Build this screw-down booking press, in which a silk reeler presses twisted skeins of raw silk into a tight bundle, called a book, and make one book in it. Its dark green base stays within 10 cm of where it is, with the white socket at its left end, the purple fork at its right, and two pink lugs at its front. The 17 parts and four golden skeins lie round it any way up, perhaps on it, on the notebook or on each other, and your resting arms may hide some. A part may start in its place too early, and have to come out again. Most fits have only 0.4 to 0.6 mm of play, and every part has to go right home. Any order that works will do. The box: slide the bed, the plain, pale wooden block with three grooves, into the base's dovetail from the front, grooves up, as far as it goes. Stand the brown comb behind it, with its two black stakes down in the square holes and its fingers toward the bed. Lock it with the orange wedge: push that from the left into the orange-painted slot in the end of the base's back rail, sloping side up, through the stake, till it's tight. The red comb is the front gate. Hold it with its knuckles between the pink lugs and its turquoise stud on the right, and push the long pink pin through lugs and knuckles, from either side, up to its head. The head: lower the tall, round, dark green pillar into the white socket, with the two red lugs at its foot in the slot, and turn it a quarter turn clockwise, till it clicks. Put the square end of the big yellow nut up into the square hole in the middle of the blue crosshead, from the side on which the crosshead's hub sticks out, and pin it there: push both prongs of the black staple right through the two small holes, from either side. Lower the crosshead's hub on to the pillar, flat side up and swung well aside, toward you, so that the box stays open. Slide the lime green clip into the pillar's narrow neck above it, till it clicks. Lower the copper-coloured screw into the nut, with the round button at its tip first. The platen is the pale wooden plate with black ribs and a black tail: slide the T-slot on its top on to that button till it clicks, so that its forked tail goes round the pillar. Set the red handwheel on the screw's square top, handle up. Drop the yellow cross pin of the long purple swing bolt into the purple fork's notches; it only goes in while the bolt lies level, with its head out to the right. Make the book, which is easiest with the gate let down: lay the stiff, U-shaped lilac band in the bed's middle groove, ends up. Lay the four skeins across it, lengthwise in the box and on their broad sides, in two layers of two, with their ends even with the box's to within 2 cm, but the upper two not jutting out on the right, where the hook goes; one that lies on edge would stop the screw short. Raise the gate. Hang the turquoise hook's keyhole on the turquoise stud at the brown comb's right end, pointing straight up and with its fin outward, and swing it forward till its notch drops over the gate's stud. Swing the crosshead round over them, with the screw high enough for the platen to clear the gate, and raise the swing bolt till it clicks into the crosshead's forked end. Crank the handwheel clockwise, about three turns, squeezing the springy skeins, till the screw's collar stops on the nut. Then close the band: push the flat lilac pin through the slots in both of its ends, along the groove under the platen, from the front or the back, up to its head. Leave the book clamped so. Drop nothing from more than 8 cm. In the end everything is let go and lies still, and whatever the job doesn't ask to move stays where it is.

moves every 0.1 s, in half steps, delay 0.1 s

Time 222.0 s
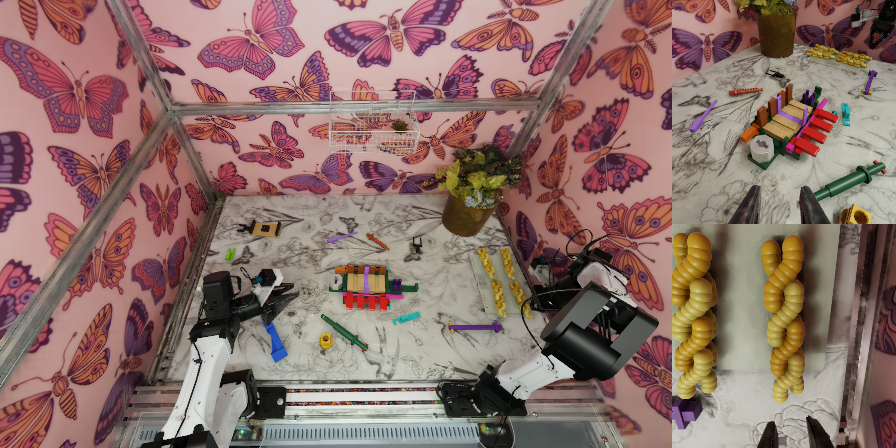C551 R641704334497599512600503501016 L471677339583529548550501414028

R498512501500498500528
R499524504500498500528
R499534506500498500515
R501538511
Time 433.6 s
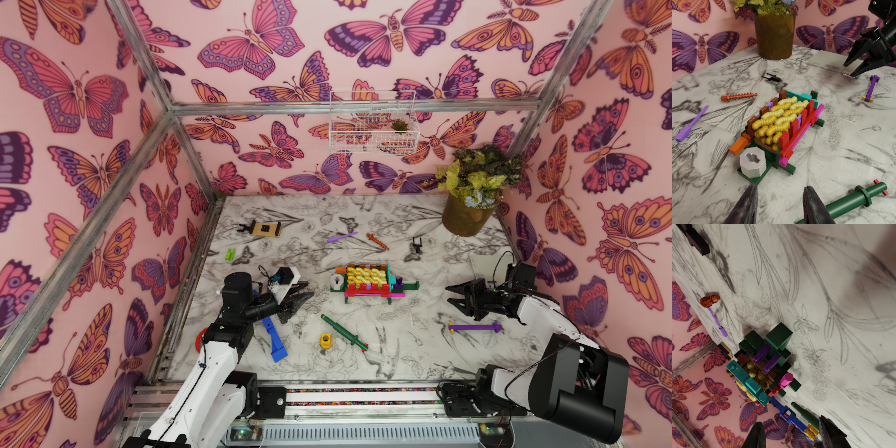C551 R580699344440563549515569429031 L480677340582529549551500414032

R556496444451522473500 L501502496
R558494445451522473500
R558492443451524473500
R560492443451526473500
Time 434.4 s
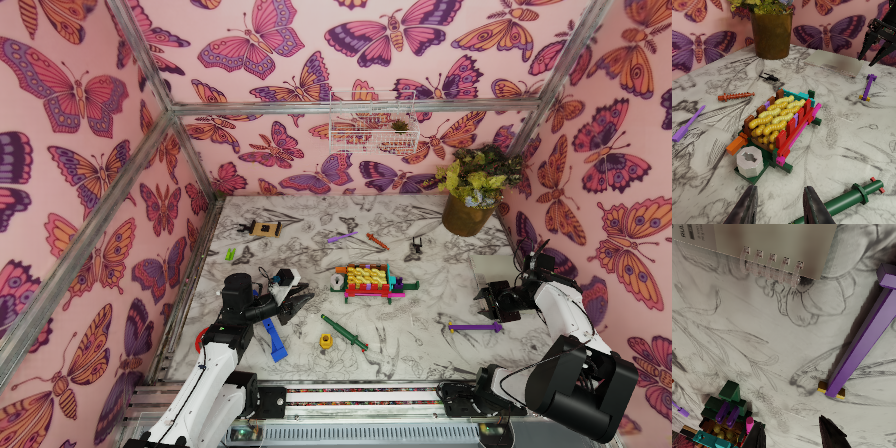C551 R598699335472592528513533406031 L481677339583529548550500414032

R554502444453528475500
R544510447460524479500
R535514453465522483500
R524506463474518487500
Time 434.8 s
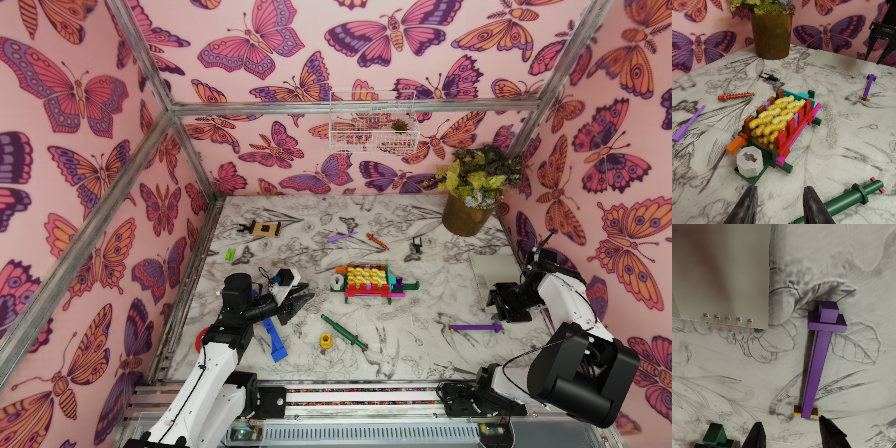C551 R606701332486598514506515401031 L481677339583529548550500414032

R512506470481512493500
R502508476486510497500
R497512479488508499500
R495516478489506501500
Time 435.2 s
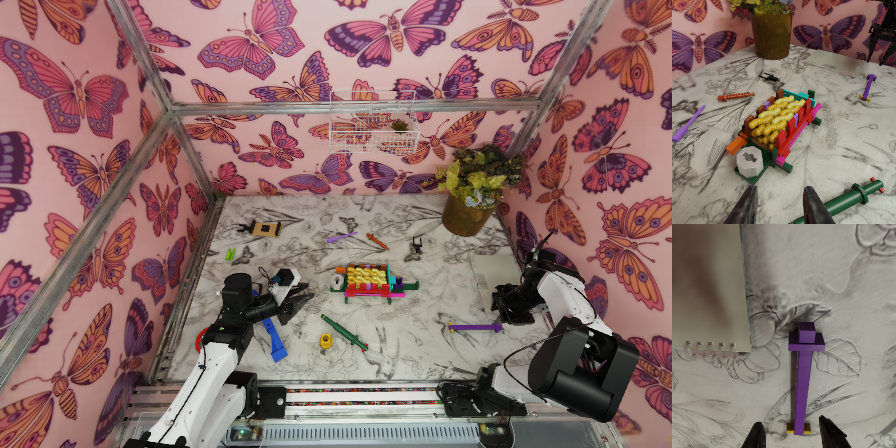C551 R609703330491599509502509400031 L481677339583529548550500414032

R495516478489506501500
R493516480491506502500
R493512480491504502500
R495508480491506502500
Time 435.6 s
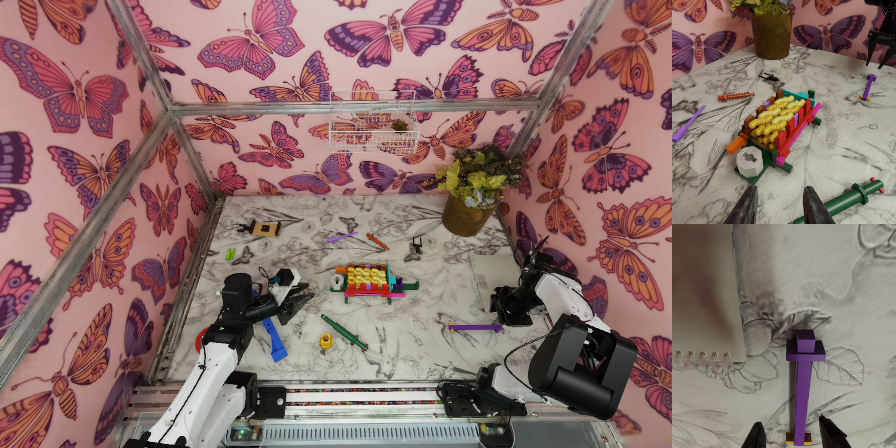C551 R609706330491599508502509400031 L481677339583529548550500414032

R495502480491506502500
R493500480491504502500
R493498480489504501500
R491500477489504501500
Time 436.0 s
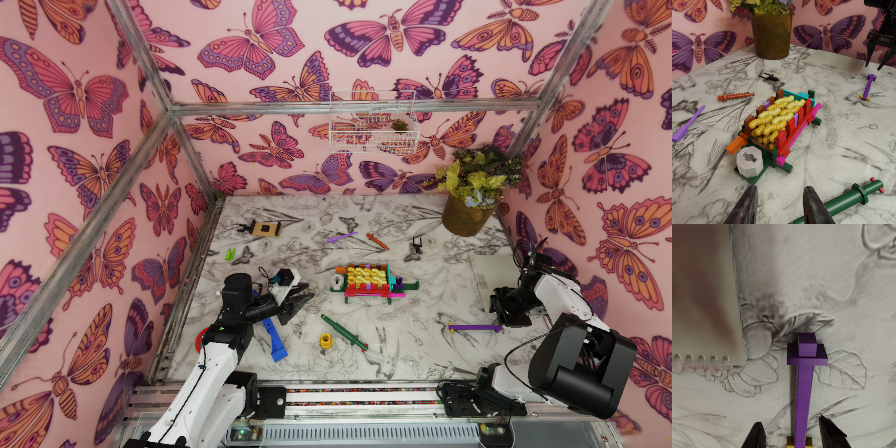C551 R609707330492599508501509400031 L481677339583529548550500414032

R493498480491504502500
R494498482493504502500
R495498488495502503500
R498498493
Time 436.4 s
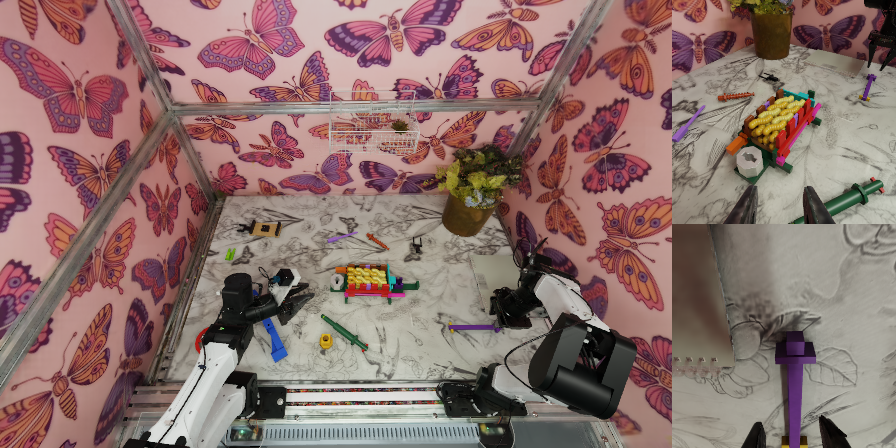C551 R608707328491599505500505400031 L481677339583529548550500414032

hold
hold
hold
hold
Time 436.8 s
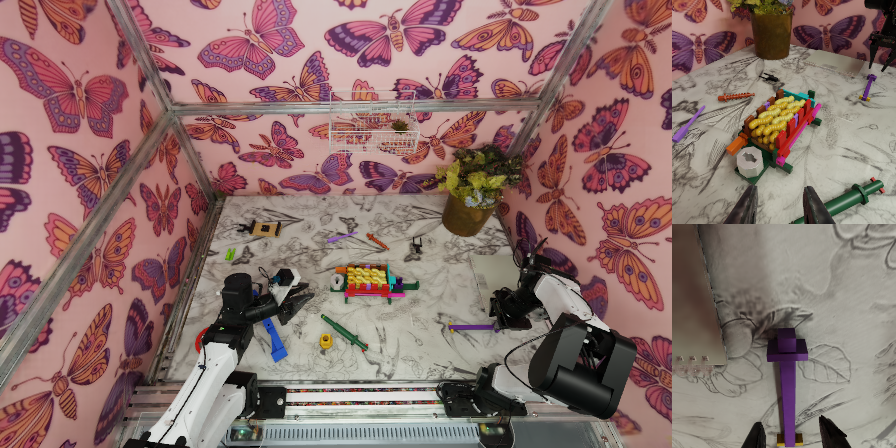C551 R608707327491599504499504400031 L481677339583529548550500414032

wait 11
R499512504
R499524504500502498500
R497536503
R496544499
R498536500
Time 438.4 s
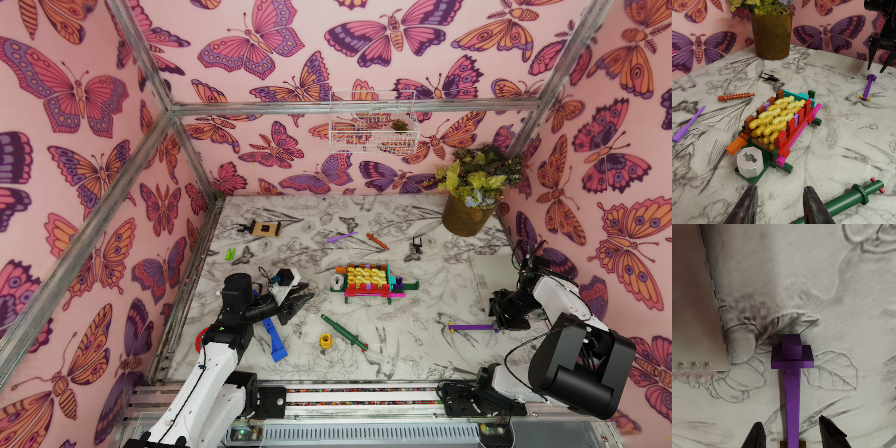C551 R608709328491599506499506400031 L481677339583529548550500414032

R498534500
R496532501
R494534499
R495528497
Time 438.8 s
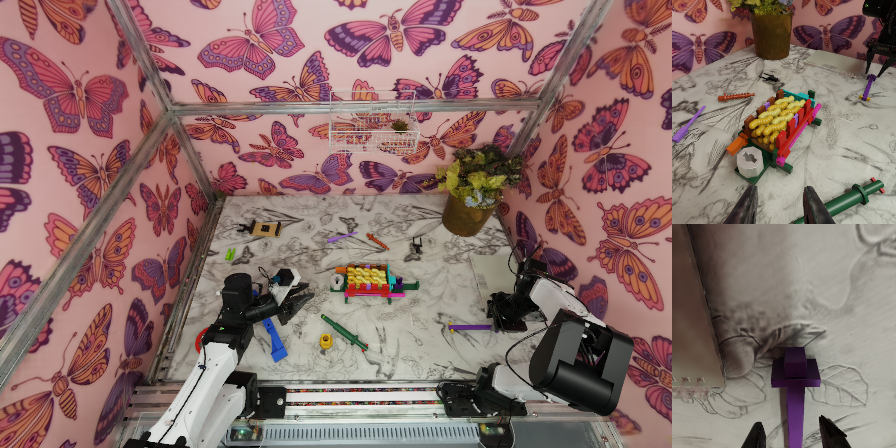C551 R608713328492599507499506400031 L481677339583529548550500414032

R495528497
R495526497
R493530494
R493532494
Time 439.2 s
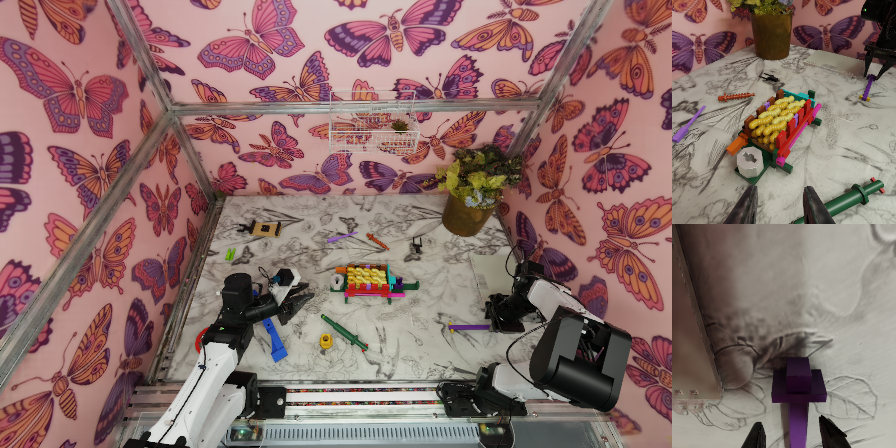C551 R608715329492599507499507400031 L481677339583529548550500414032

R495526495
R495520495
R495514495
R494514492
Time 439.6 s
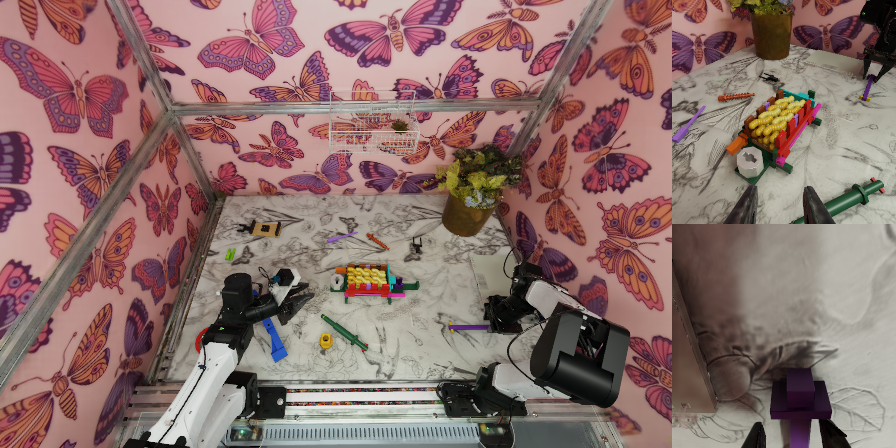C551 R608717329492599507499507400031 L481677339583529548550500414032

R494514492493500502500
R494512492494500500500
R497506495
hold
